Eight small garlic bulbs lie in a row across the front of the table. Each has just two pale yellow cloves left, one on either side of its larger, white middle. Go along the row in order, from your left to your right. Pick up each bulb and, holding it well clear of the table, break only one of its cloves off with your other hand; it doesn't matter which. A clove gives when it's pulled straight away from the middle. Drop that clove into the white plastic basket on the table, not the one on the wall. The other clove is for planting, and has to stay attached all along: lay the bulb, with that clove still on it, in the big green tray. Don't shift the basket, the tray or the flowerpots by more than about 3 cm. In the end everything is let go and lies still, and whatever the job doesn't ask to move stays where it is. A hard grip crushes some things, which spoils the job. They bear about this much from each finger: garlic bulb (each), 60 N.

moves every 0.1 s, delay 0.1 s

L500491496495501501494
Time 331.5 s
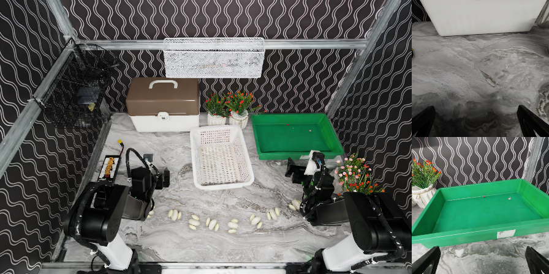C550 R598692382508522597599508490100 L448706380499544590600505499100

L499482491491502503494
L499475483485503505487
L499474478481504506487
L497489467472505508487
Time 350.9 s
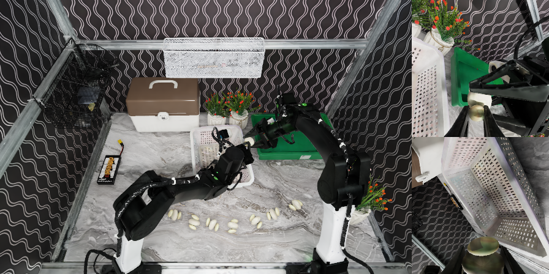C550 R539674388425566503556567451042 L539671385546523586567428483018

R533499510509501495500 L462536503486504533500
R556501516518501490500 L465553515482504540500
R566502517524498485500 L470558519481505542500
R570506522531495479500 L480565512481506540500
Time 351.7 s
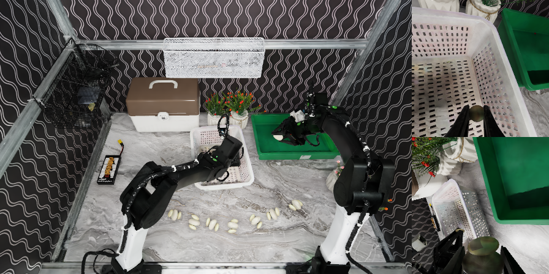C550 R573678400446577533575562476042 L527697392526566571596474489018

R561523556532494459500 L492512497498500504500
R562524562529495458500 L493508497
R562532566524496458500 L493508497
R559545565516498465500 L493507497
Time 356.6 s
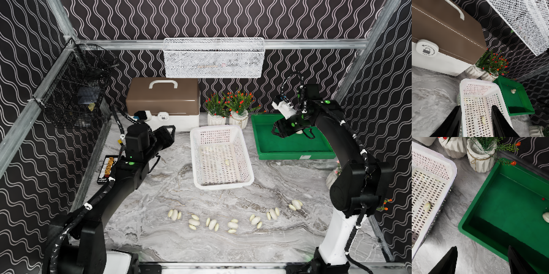C550 R570671402472586542584501555060 L468656392537528589575435490037

R439498436490477491500 L499469494511509491500
R442500437491478490500 L507478494509509495500
R443502438492478490500 L511484494507508497500
R444502441493478490500 L510486495506507498500
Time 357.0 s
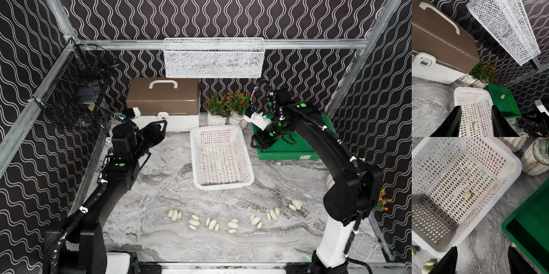C550 R544671384468591525564501577060 L464650392542518589568429483037

R445502443495479490500 L508486496506505499500
R445504447496479490500 L507487496505505499500
R445512450495480489500 L505489497505504500500
R445520452494481488500 L504492497503503500500
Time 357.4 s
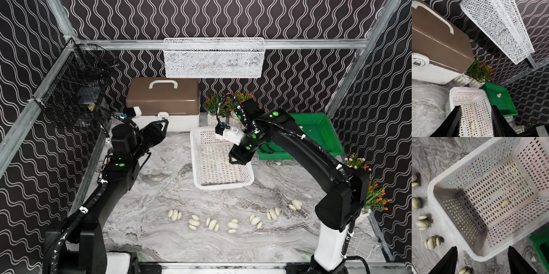C550 R521670367468593516542499591060 L466648391545515588566429478037

R446526453494482487500 L502495499
R448527453495483487500
R450528454496484488500
R451531455497486489500
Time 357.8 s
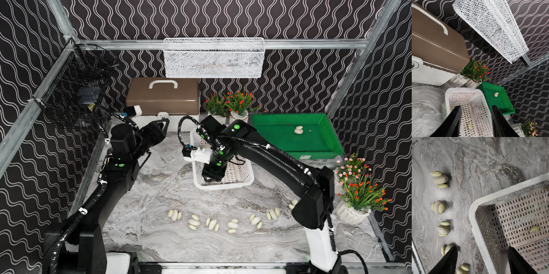C550 R499678353473596506519499598060 L466647391547514587566429476037

R453537458497488489500
R455542460498489489500
R463549466498492490500
R471553470498495491500
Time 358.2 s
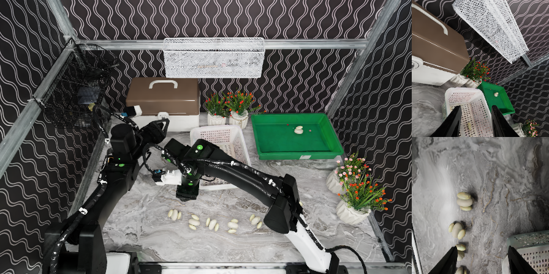C550 R481688342477597502504499600060 L466647391547514587566429476037

R485549481499498493500
R490542490500501496500
R497526497501502497500
R501516499501502497500
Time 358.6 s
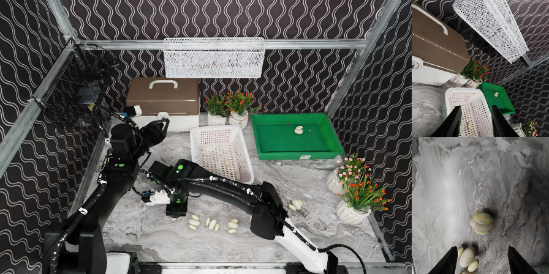C550 R474702335482598499499501600060 L466647391547514587566429476037

R503510499501502497500
R506509498500502496500
R508509498500502495500
R509509497499502495500
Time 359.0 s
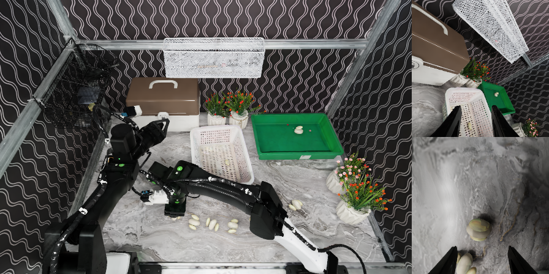C550 R473703336481598500500500600060 L466647391547514587566429476037

R508509497499502495500
R507507496499501496500
R504504497
R503502497
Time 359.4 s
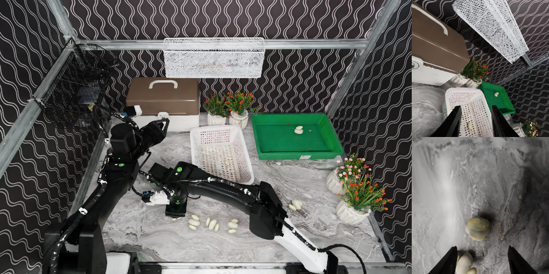C550 R475705336484599501502500600060 L466647391547514587566429476037

R501500498
R501499498
hold
hold
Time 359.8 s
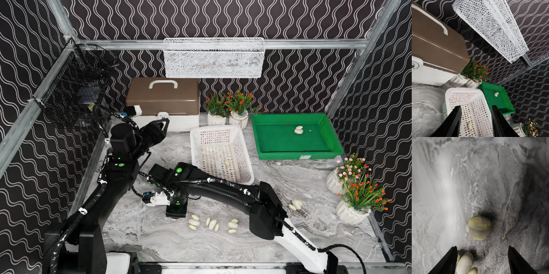C550 R475706336484599500502500600060 L466647391547514587566429476037

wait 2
R496507499
R492514498
R490522499
R490527499
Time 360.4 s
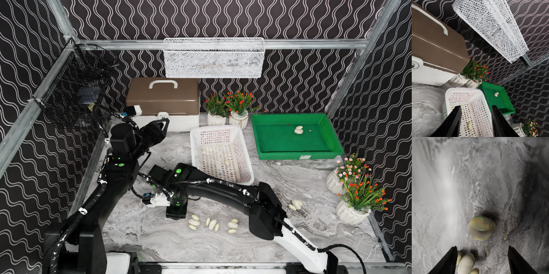C550 R475707335485599500501500600060 L466647391547514587566429476037

R491525501
R491520503
R491513504501502503500
R491510504501502503500
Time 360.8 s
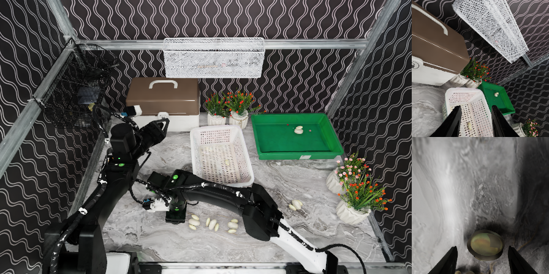C550 R474715334487599499501501600060 L466647391547514587566429476037

R493507503501501503500
R494505503
R495503502
R495501502
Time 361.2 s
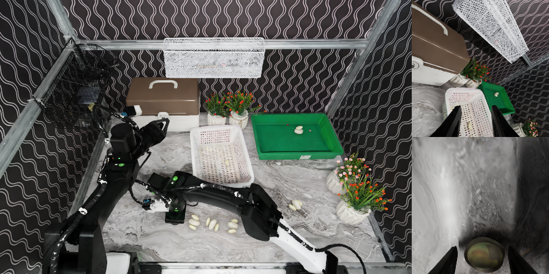C550 R473717334486599499502501600060 L466647391547514587566429476037

R495501502
R496501502
R497501502501500501494
R498501501500500500494
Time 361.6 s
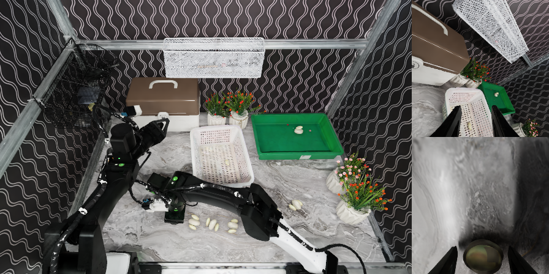C550 R472717335485599500502500600059 L466647391547514587566429476037

R499500501500500500487
R499500500500500500487
R499484502500500501487
R500471503500500501490
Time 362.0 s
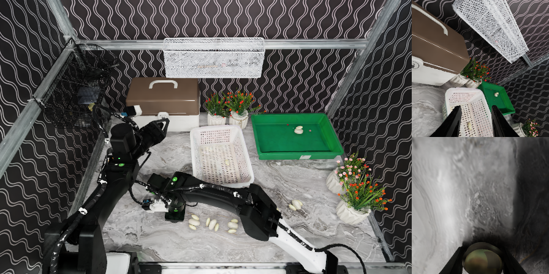C550 R472717335485599500502500600043 L466647391547514587566429476037

R508450508497508503492
R518437512493516503494
R534432518486527503494
R543422526483535506504
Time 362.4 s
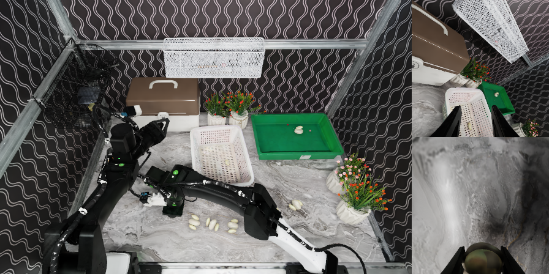C550 R472707337483598499509503600042 L466647391547514587566429476037

R550424529481540508500
R551425527480541510500
R548433523479541512500
R546444520478540512500
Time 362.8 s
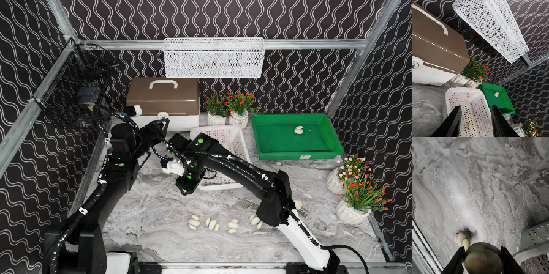C550 R486689350474596492547520586042 L466647391547514587566429476037

R545456520477540513500 L512502495
R543460521477540514500 L524504490
R542461524478539515500 L544510481
R539459528481539517500 L559517474
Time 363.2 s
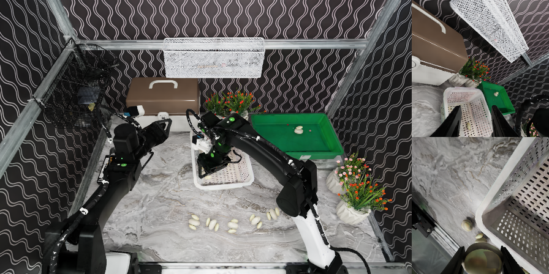C550 R505680361461591484578542546042 L473648390548515586566430475037

R540461531482538518500 L564520471500496499500
R542464531482537519500 L562518474501493499500
R545468535482536520500 L559517478502490498500
R548472537482536520500 L558521482502489498500
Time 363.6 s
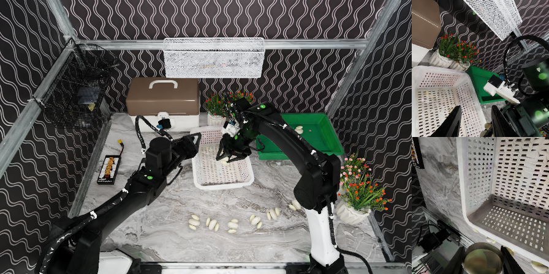C550 R519676372446583486583555506042 L497653380553516583566431472037

R547479537485531519500 L557528487500489498500
R545484536487527519500 L557527490500489498500
R535488528492519516500 L555517498502489496500
R526494522494514514500 L554506503504490494500
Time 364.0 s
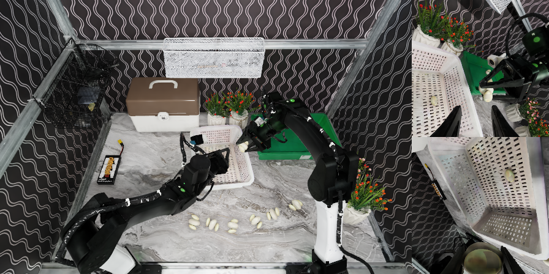C550 R539674387431572497568564465042 L524667373550521584570433475037

R512497511496507510500 L541499512504491494500
R501498504497502507500 L529499517503492494500
R496496500499500505500 L513497513502494495500
R496495499500499505500 L502497507501495496500
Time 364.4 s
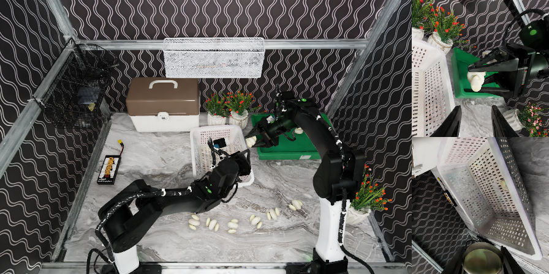C550 R542676390427569500562566458042 L538668377546517587569432476037

R496493499501499504500 L498498501500497497500
R497493498501499504500 L498498500500498498500
R498494498501499503500 L499498500
R499496499 L499498500
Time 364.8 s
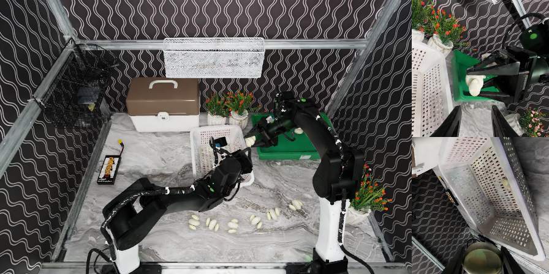C550 R542675390426567499561567458042 L538668377545517588569432477037

R499496499 L499498500
R500497499 L500498499
R501497499
R501497499
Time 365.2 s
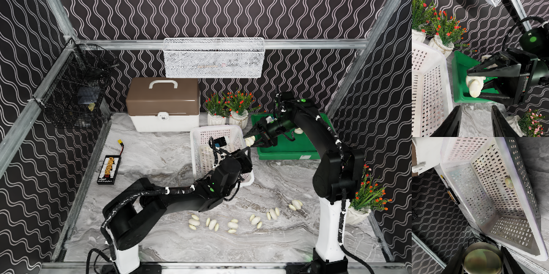C550 R541675390425566499560568458042 L537668378544516588569431478037

R501496500
R501497500
R501497500
R500497500
R500497499
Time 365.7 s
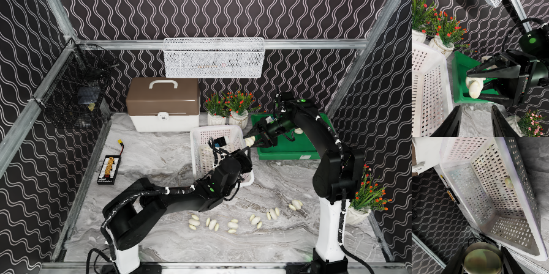C550 R541675390425566499560568458042 L537668378544516588569431478037

R500497499
R501497500
R501497500
hold
hold
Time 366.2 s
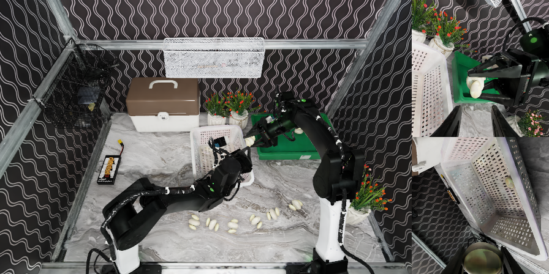C550 R541674390425566499560568459042 L537668378544516588569431478037

hold
L505503509
L510506518
L514508523
L513512525
L510512519
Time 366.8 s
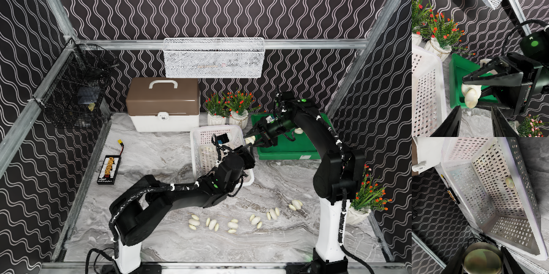C550 R541674390425566499560568459042 L540668382543514589568430478038

L509509514
L506508508
L504509504
L502511503499502502500
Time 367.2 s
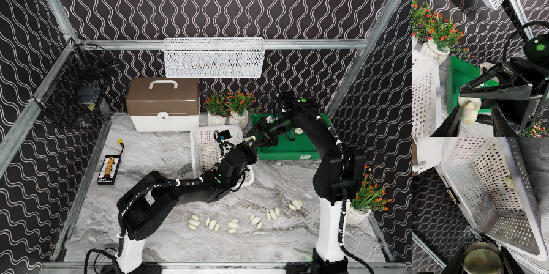C550 R541674390425566499560568459042 L542667386543513589567429478038

L502511502499502503500
L502511502499501503500
L502511503499501503500
L502510502499501502494
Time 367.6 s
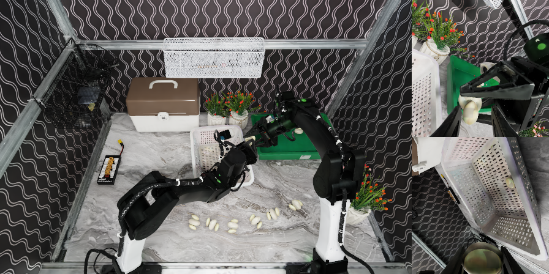C550 R541674390425566499560569459042 L542669386543514589568430478038

L501505502499501502494
L501500501500501501487
L501498500500500500487
L500500499500500500487
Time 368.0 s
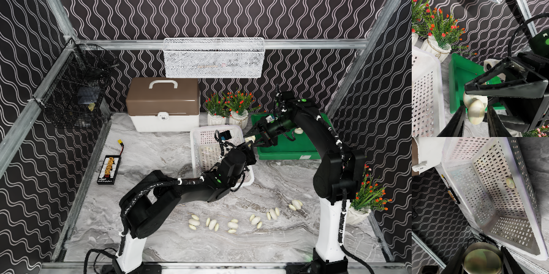C550 R541674390425566499560569459042 L542670387544515589568431478025

L500500499500500500489
L501499499500500500492
L501500499500500500493
L501500499500500500494
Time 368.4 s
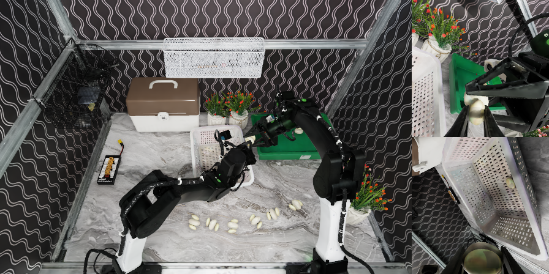C550 R541674390425566499560569459042 L542670387544515589569431478018

L498498493500500500504
L494497488
L482500482497501505500
L471504477494501510500
R512501504503501498500 L464519489488502521500
R527502509507501495500 L462535505483503530500
R545504517516500490500 L467552517479504537500
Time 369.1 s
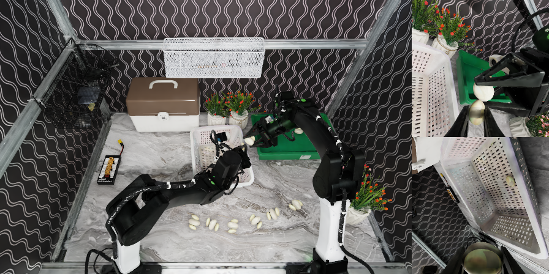C550 R542674390425566499561568459042 L536672383543525587575437481018

R557506522523499485500 L469561520476504541500
R560511529529497478500 L478568513476506539500
R557518535532496474500 L482580505475506538500
R550526541533496470500 L483576496481505528500
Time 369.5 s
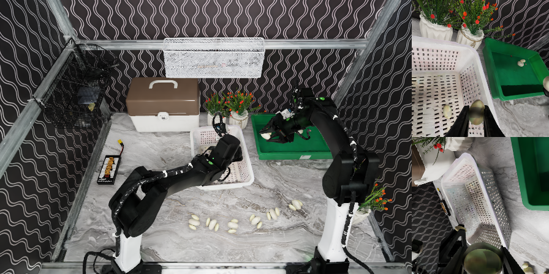C550 R562674399438576520572566476042 L529687392531556577593465488018

R546531546532497467500 L485563493487503518500
R544532553531498465500 L487537493493502510500
R544529559532499464500 L491520496496500505500
R544531564530501463500 L492513497498500503500
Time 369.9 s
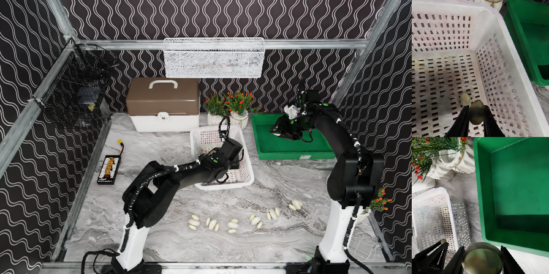C550 R575683411461582541590544495042 L527699391525567570596477488018

R545537566527503463500 L492512497498499503500
R542544566521504468500 L492512497498499503500
R539554563515504473500 L492512497498499503500
R533557555508503482500 L492510498498499502500
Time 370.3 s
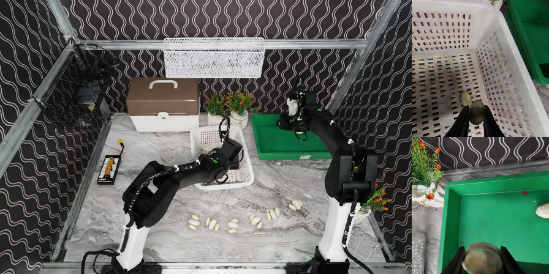C550 R586692428487578561599515501042 L526700391525568569597478488018

R529549550506502489500 L494507499
R525537544505502495500 L497504500
R521534536505501497500
R513536526503500498500
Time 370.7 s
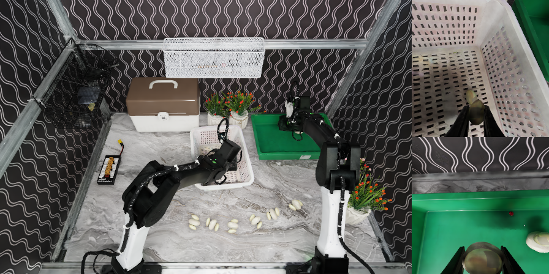C550 R594703441494576564600507500042 L524702391523569569597479488018

R506540518
R502538512
R501534509
R501525507
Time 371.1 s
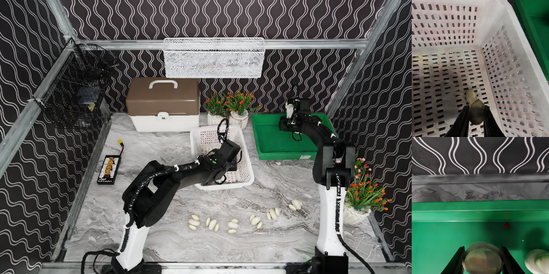C550 R596709444495576564600506501042 L524702391523569569597479488018

R501520507
R501519505
R501520504
R501521504
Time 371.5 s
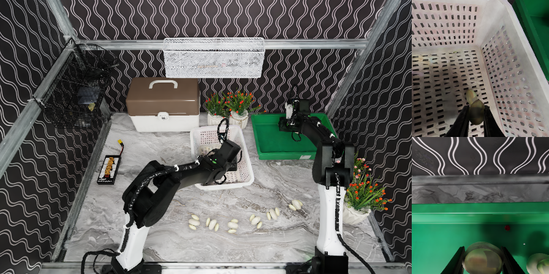C550 R596710445495576565600506501042 L524702391523569569597479488018

R501521503
R501519502
R501512501
R501504501
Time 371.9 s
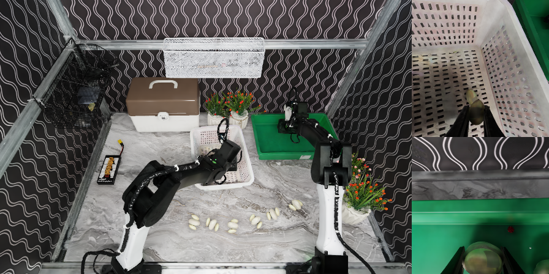C550 R596715445495576565600506501042 L524702390523569569597479488018

hold
hold
hold
hold
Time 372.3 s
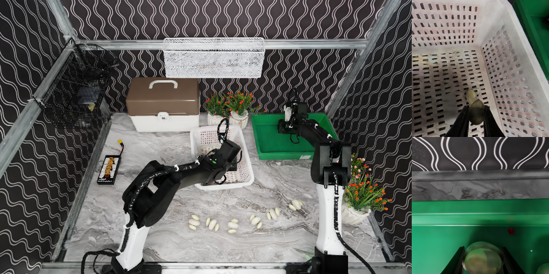C550 R596715446495576565600506501042 L524702390523569569597479489018

hold
R499500499499501500515 L499499500500500500521
R499500499499501500515 L499499500500500500521
R499488492499500500513 L497487501501499498513
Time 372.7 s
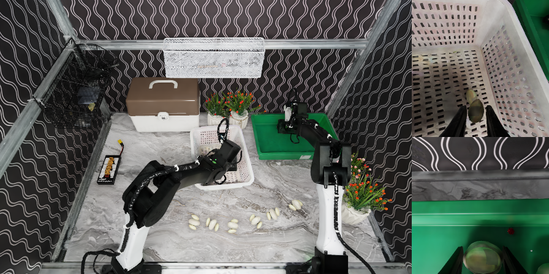C550 R596715446495576565600506501055 L524702390523569569597479489038

R499477485 L495473502503498495500
R494458470 L484453507506496488500
R490436459 L474432511510494481500
R480421452 L466414517515492473500
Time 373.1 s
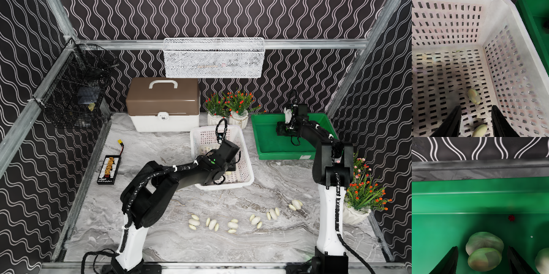C550 R596714440495578562600506501058 L521701390523569569597477491038

R472419449504501500500 L466405521519491468500
R459437442502502500500 L467410520520492466500
R452457437498503501500 L467416519520493466500
R450475433495505500500 L467423518518495469500
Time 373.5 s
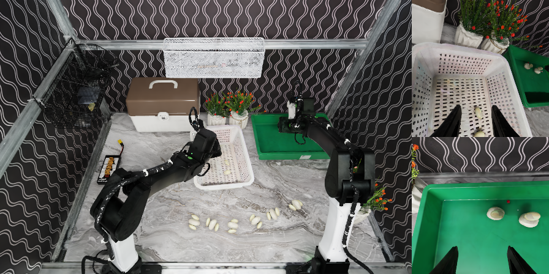C550 R585688422495575566600506502058 L505678397528548583588452498038

R452481432494507500500 L467424517517496471500
R454484432494508500500 L473432513515499477500
R455485432495509500500 L479442508513501482500
R456488433495511499500 L491457502510503488500
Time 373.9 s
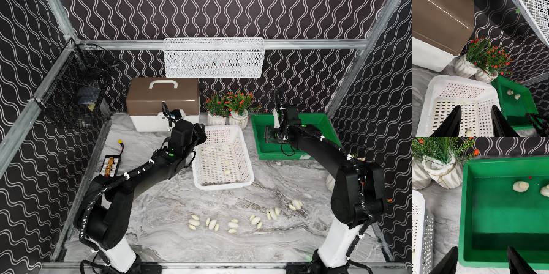C550 R568684405495578563600506501058 L494665403529534590577436499038

R456493432495512499500 L500469498507504492500
R457498432494512498500 L504475496506504494500
R460501432494513498500 L504476496506504495500
R463503433494514497500 L503476496506503496500
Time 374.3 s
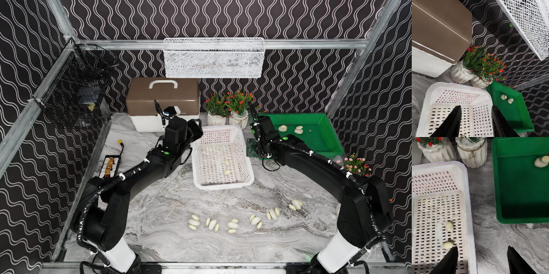C550 R548681385497580560600506497058 L492662404531530590574432498038

R464504433495515497500 L502476496506503496500
R464504435496515497500 L501478497505502496500
R463504440496515497500 L500483498504501497500
R463510443496515496500 L500492500
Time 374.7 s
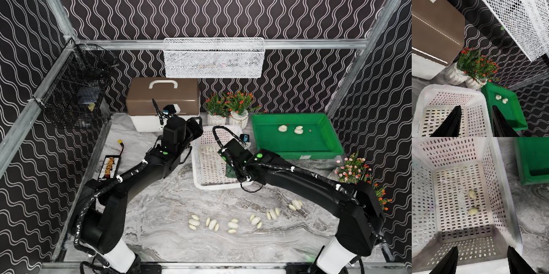C550 R527682362500583555599506491058 L493656403534525591571430492038

R464515443496515495500
R465517443496514494500
R465517443497514494500 L499502501
R466520446498513494500 L499502501
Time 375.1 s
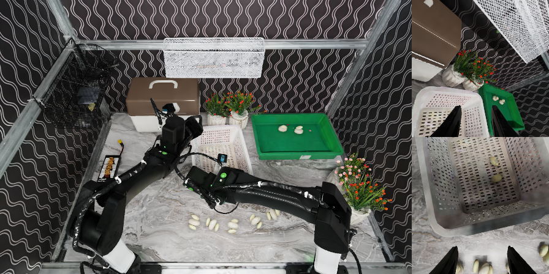C550 R507688343503586551599505484058 L493655403534524591571430492038

R467524447499512494500
R473530453499511493500
R476533459499510493500
R490534474500509493500
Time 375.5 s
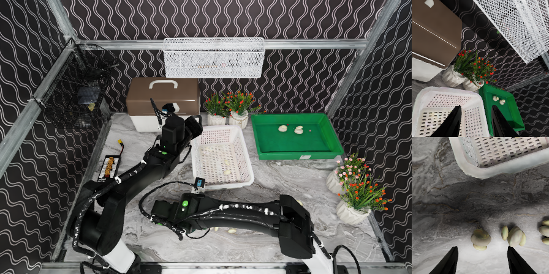C550 R492697328506587548597505478058 L493655403534524591571430492038

R500533485500507493500
R510521493500505494500
R511509498500504495500
R510503498500502496500
